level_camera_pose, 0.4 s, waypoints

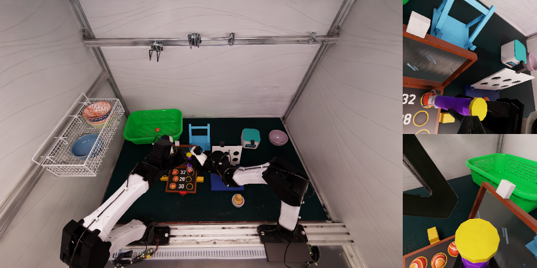R -62 719 440, -86 24 46, 47 1 88, 21. L -90 656 426, 44 60 67, 79 -62 4, 0. Camera 874, -1 76 65, 100 1 0
R484680360414524546547501588021 L477664356544560567579438504000

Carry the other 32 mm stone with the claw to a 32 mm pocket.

R485683360416526548549501587000 L480664359541557571577437506000
